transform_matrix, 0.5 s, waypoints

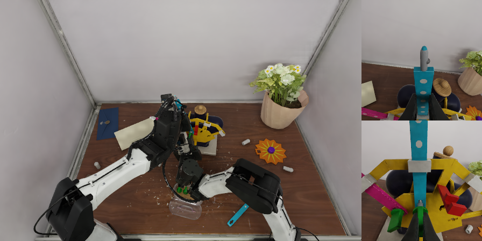R 378 18 171, 99 -15 0, -15 -94 31, 6. L 410 58 305, 95 -22 -23, -14 -94 31, 18. Camera -126 46 885, 65 1 -76, 0 -100 -2
right matrix: 0.048 -0.146 0.988 0.378 0.302 -0.941 -0.154 0.018 0.952 0.306 -0.001 0.171; gripper: 0.006
left matrix: 0.280 -0.143 0.949 0.410 0.262 -0.940 -0.219 0.058 0.924 0.310 -0.226 0.305; gripper: 0.018

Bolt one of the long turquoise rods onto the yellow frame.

right matrix: 0.046 -0.151 0.987 0.393 0.300 -0.941 -0.158 0.015 0.953 0.304 0.002 0.170; gripper: 0.000
left matrix: 0.280 -0.143 0.949 0.410 0.261 -0.940 -0.218 0.058 0.924 0.309 -0.226 0.305; gripper: 0.000
